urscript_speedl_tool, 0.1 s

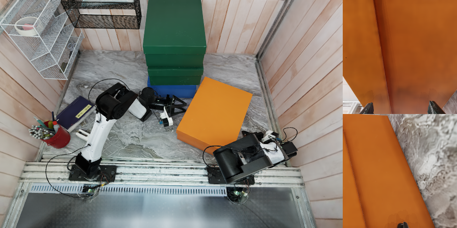R 342 801 352, -21 49 85, 15 87 -47, 0. L 63 796 485, 99 -1 -16, 1 100 -1, 51. Camera 860, 0 87 49, 100 0 0

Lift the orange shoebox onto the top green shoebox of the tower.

speedl(in_tool([0.000, -0.007, -0.003, 0.00, -0.02, 0.08]), a=5) # right
rq_move(255) # right
speedl(in_tool([0.000, 0.000, 0.000, 0.00, 0.00, 0.00]), a=5) # left
rq_move(114) # left
